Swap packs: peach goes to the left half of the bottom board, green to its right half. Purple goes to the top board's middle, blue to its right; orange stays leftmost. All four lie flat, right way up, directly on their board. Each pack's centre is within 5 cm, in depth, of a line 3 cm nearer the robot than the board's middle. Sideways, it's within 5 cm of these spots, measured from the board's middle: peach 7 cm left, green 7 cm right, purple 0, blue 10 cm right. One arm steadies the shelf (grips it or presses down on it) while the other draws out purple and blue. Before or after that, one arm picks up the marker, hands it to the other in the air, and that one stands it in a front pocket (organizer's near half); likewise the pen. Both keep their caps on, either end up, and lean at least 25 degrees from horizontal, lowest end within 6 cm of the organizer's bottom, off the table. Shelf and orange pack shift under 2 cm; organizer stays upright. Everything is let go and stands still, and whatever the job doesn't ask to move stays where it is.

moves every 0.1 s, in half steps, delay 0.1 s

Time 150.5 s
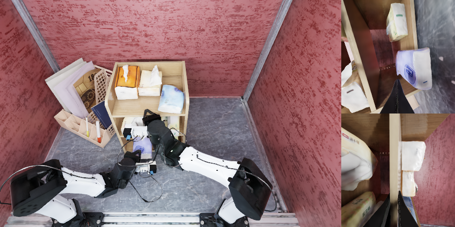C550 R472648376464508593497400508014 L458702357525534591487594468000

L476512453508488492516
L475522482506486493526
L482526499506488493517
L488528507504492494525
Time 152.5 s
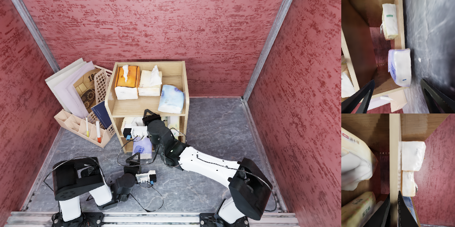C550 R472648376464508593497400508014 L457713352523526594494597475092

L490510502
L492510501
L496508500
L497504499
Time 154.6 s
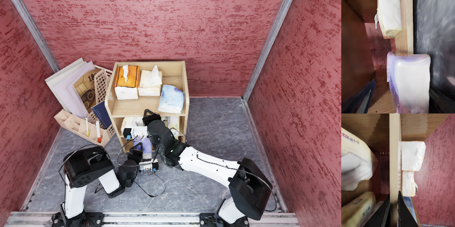C550 R472648376464508593497400508014 L458716367521525594493597476088

L510496502502502499488
L508496503502502499488
L507498501502502499488
L504498500499500498488
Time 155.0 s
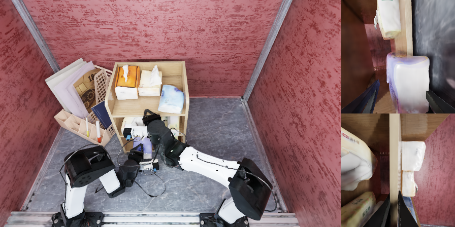C550 R472648376464508593497400508014 L459716367522525594493597476071

L503496501501500497488
L503494501501500497488
L503494501501500497488
L502494499501500497488
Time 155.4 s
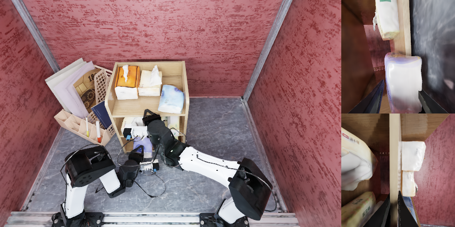C550 R472648376464508593497400508014 L459716367522526594492597475052

L502494499501500497488
L500496500501500497488
L500496500500498500488
L500498500500500500488
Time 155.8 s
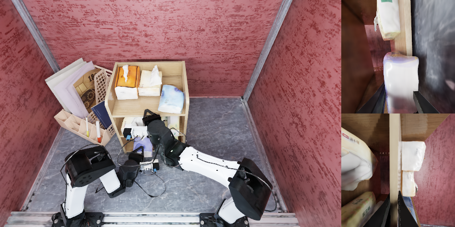C550 R472648376464508593497400508014 L459716367522525594493597476040

L498498501500500500488
L497500499500498500494
L499502498498500501494
L499490498504500498494
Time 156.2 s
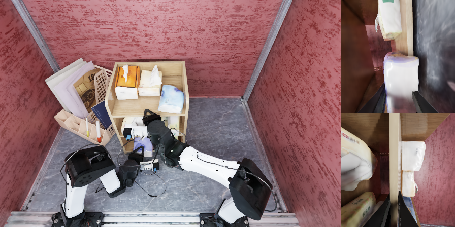C550 R472648376464508593497400508014 L459716368522525594493597476039

L497480497508498499504
L496468495514498497500
L498460494518496497500
L497456467518498497500
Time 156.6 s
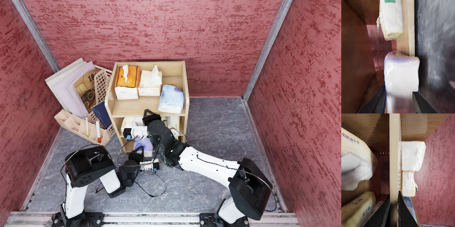C550 R472648376464508593497400508014 L459715367522523595494597478038

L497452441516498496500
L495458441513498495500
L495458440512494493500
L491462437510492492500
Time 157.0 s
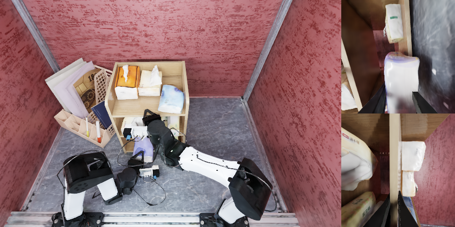C550 R472648376464508593497400508014 L461711358525519595492598482038

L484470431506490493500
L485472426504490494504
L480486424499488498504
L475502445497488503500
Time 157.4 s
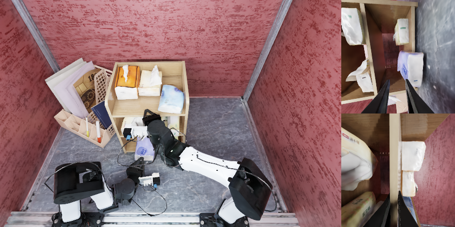C550 R472648376464508593497400508014 L463705346527514595497599486031

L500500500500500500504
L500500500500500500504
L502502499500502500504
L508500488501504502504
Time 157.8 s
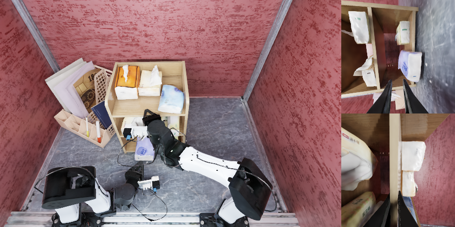C550 R472648376464508593497400508014 L463703342527514595499599486022

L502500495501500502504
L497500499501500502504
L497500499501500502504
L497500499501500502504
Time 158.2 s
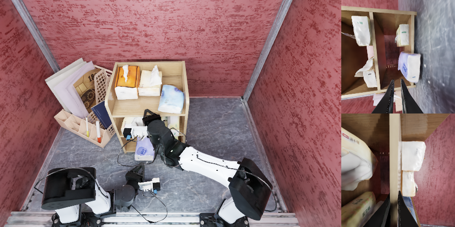C550 R472648376464508593497400508014 L464703342528514595499599486013

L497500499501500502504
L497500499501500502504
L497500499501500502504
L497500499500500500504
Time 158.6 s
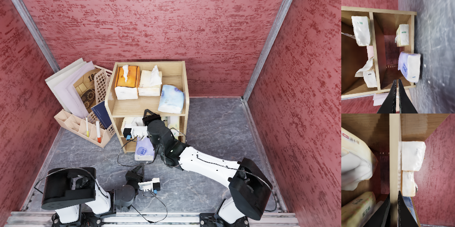C550 R472648376464508593497400508014 L464703341528514595498599486004

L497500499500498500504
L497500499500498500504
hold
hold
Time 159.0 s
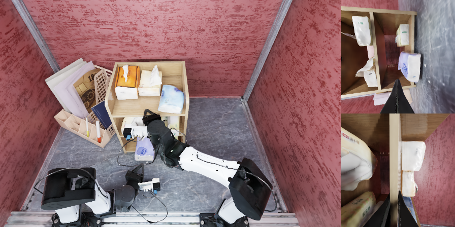C550 R472648376464508593497400508014 L464703341528514595498599486000

hold
L493512505494500502526
L489520511492500506526
L485528515490498506540
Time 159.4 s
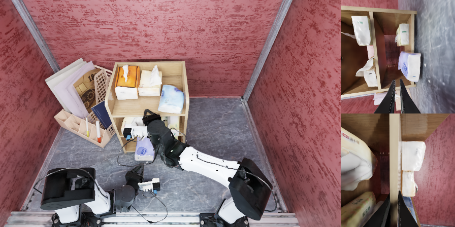C550 R472648376464508593497400508014 L463703341528514595498599486018

L483534518488498507534
L485534515488500507522
L491528510489502505505
L492524508491502504534
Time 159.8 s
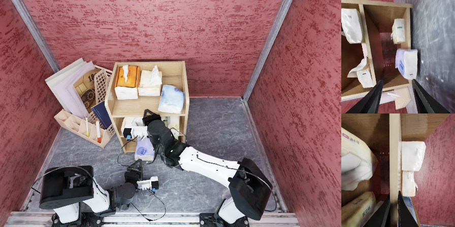C550 R472648376464508593497400508014 L461706343525519595494598482059

L495522509490500502534
L491522510490500502517
L491522510490500502500
L491520510490500502500
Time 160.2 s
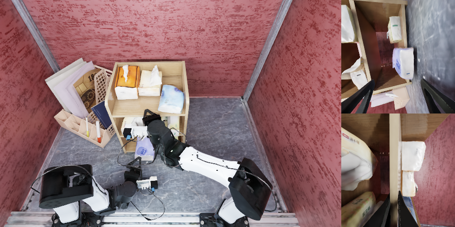C550 R472648376464508593497400508014 L459709344525523594492597479092

L494518507492500501500
L498514505494500500500
L499510503
L499508503
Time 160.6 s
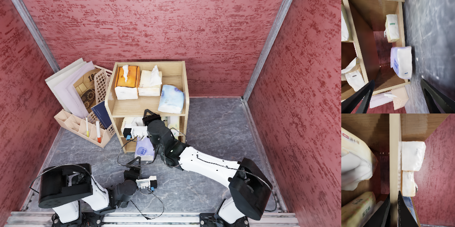C550 R472648376464508593497400508014 L459710345524525594491597476092

L500508504
L500506504
L502504504
L501504502
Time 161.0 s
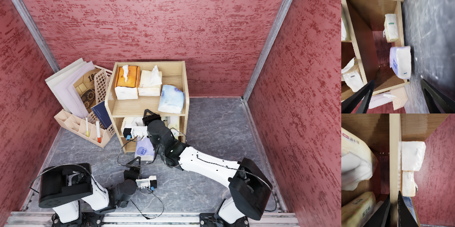C550 R472648376464508593497400508014 L458711345524526593491597475092

hold
hold
hold
L503506507
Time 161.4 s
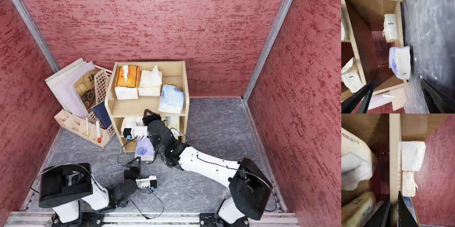C550 R472648376464508593497400508014 L458711345524527593492596475092

L505512513
L510518520
L514518523
L519512531
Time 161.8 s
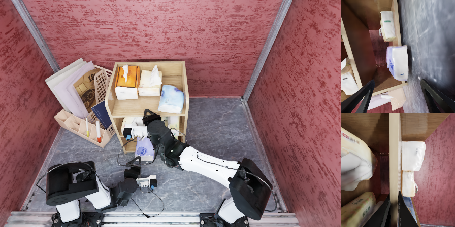C550 R472648376464508593497400508014 L458714347523528593491596473092

L522508537505504496500
L526502543505506496500
L528502547504506498500
L521502530503506503500
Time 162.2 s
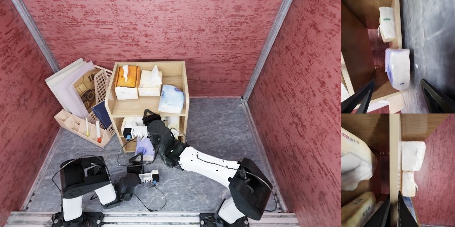C550 R472648376464508593497400508014 L460716354523527594495596474092

L518502527502506504500
L514504524502506506500
L512502530502504506500
L509504522502504506500
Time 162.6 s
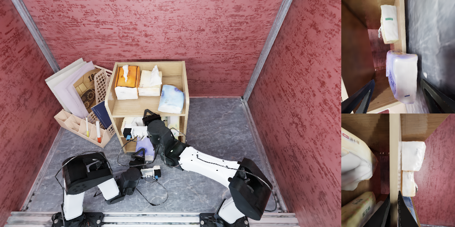C550 R472648376464508593497400508014 L462715359524526594495597474092

L509504516502506506500
L508506514502506506500
L509504516504504505500
L509500518503504503500
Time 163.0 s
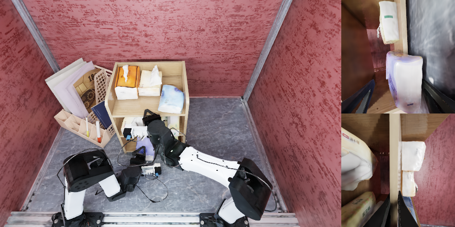C550 R472648376464508593497400508014 L462716362524526594494596474092

L509500518
L509500516
L508502510
L506506504502504506500
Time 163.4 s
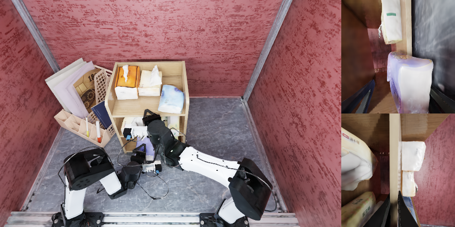C550 R472648376464508593497400508014 L463715365524525594495597475092

L504508500502502506494
L503508501502502506494
L503504501502502504488
L504500500503502503488
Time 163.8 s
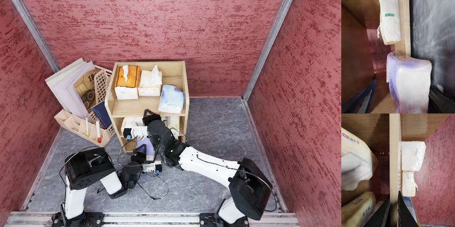C550 R472648376464508593497400508014 L463716365524526593494597475085

L504500500503502503488
L503500501503500501488
L503498501503500501488
L503496501502500499488
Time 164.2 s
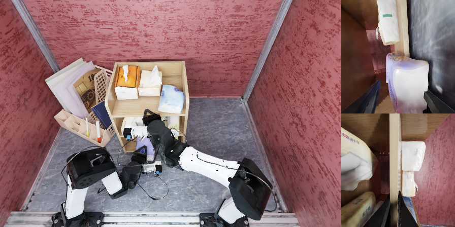C550 R472648376464508593497400508014 L463717365525526593492597476064

L503494501501500497488
L503494501501500497488
L502494499501500497488
L502494499501500497488
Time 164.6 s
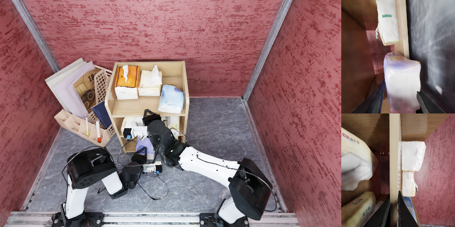C550 R472648376464508593497400508014 L463716365525525593492597476048

L502496499499500498488
L500500500500500500488
L499500498498500501488
L499500498498500501488
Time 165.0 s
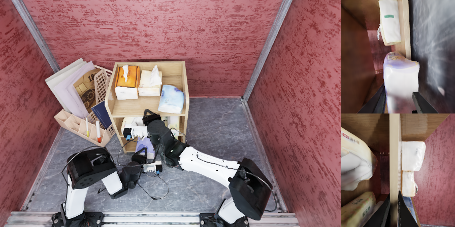C550 R472648376464508593497400508014 L464716365525524594493597477039

L499500498498500501494
L499502498498500501494
L499502498498500501494
L499502498498500501504
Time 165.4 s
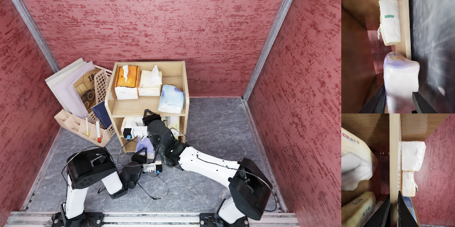C550 R472648376464508593497400508014 L464715365525524594493597477039

hold
hold
hold
hold
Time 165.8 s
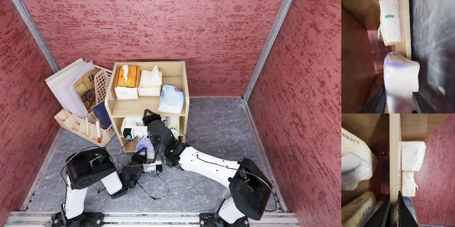C550 R472648376464508593497400508014 L464715365525525594493597476039

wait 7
L497494499504500500500
L499486498508500499500
L499478498512500497500
L497470497516500498500
L497460493518500497500
L498454490521498493500
L499452466518498492500
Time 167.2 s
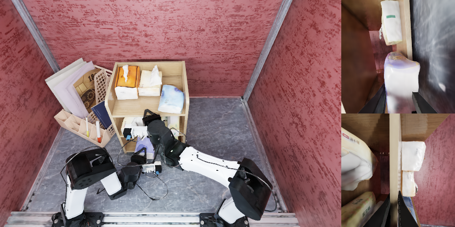C550 R472648376464508593497400508014 L463714364525523594491597479038

L498450447516498491500
L493452431513496490500
L491446430512494487500
L486450434511490485500
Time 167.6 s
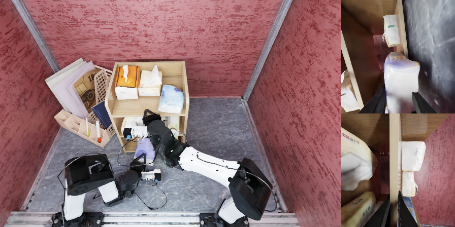C550 R472648376464508593497400508014 L464712354528521594488598482037

L482458436507488486500
L479468444506488489500
L477472449504488490500
L472474459503490492500
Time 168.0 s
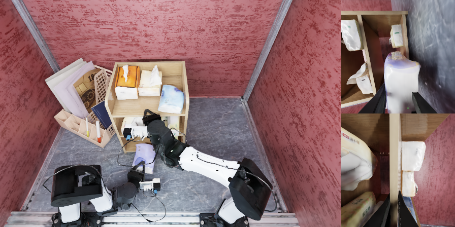C550 R472648376464508593497400508014 L464708343530518594490598484037

L470474465501492493500
L465470473501496493500
L463470478500500494500
R500500500500500500531 L462472487498502496500
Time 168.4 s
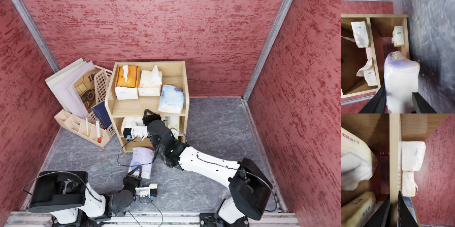C550 R472648376464508593497400508014 L461704336531518593492598484037

R499500498502500499531 L466472492498504496500
R498494501502500506519 L474476494497508499500
R493474505506500515500 L478482494498510501500
R493474505505500517500 L482486494497512503500
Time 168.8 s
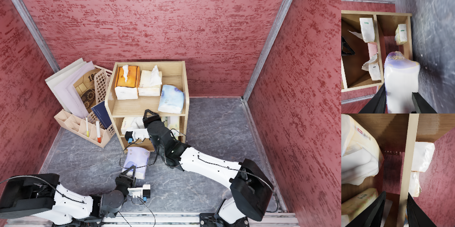C550 R473652375465514593489401510044 L456699334535518592494598483037

R493474503505500517500 L484490498498510505500
R498474475507500517500 L489496500500506506500
R503472445506500515500 L494502500500504506500
R506476446505502511500 L498504501500502506500
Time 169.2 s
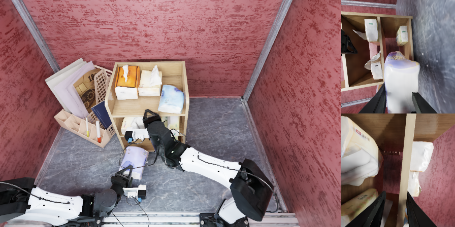C550 R473652374464513593491401510044 L453697333539520590493598482037

R511470433504502509500 L499498503
R519476431503506507500 L500492504504498498504
R523486419500506504500 L500488506504498494500
R518470443494510507494 L500486504504498494500
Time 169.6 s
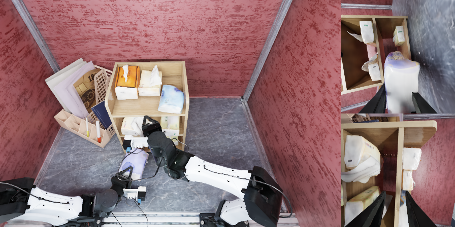C550 R472649362462510592494401508044 L453699333539522589489598481037

R513454475489516509494 L500488504502498495500
R507444501485520511488 L501492502
R499434509484520513488 L501494502
R492446508480518510488 L501494502
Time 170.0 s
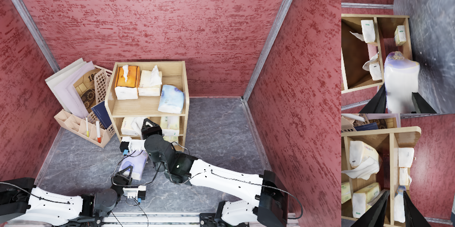C550 R473641357466512593499401512032 L453698334539521590490598482037

R490460508479518507489 L500496500
R492466506478516505488
R495470504480516504490
R499482503484512504494
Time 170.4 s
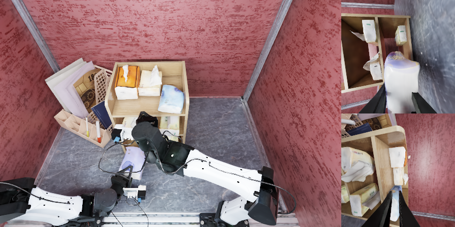C550 R471631359472518594506402521015 L453698334539520590491598482037

R501486502486510503494
R498490501487510501495
R496482502490510502500
R496480502493508503500
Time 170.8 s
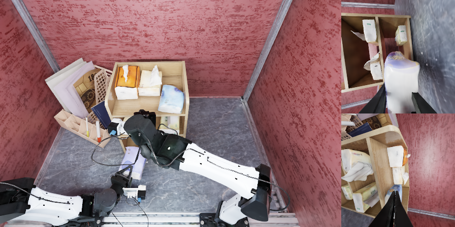C550 R470628360475524594509404527004 L453698334539520590491598482036

R500488500494506502500
R498488501494506502496
R496484502494506502500
R494480502495508504500
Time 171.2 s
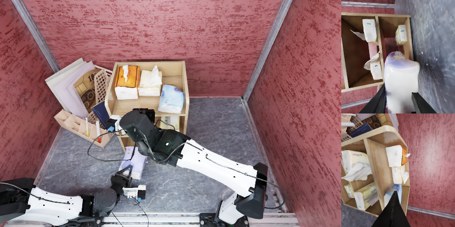C550 R470626360477527593510405530000 L453697334539520590491598482036

R498484501497506503500
R500492500499506503500
R500496500498504501504
R498494501
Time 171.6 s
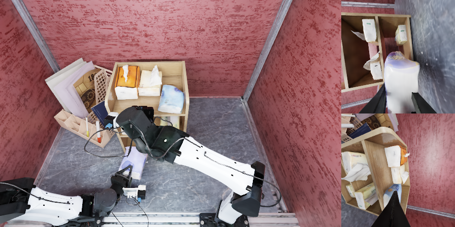C550 R470625360478529593511406532000 L453698334539520590491598482036

R498492501
R498492501
R498494501
R498494501
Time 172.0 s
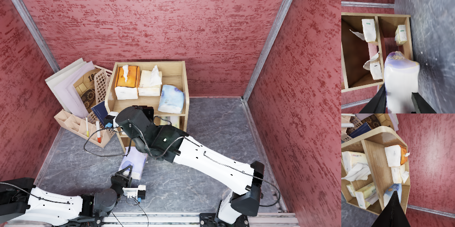C550 R470624360479530593512406533000 L453698334538520590491598482036

hold
hold
hold
hold
